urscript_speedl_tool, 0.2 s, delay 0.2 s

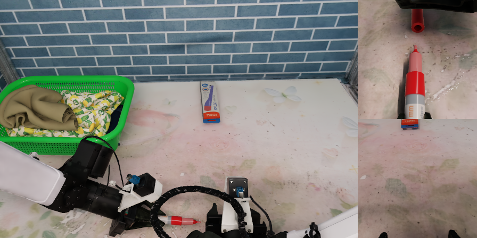R 80 516 297, 2 40 92, 100 0 -2, 51. L -62 554 300, 86 50 -7, -8 -1 -100, 16. Camera 571, -2 67 74, 100 4 0

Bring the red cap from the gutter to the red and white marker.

speedl(in_tool([0.033, -0.038, 0.075, 0.41, -0.05, -0.24]), a=5) # right
rq_move(117) # right
speedl(in_tool([0.000, 0.000, 0.000, 0.00, 0.00, 0.00]), a=5) # left
rq_move(255) # left
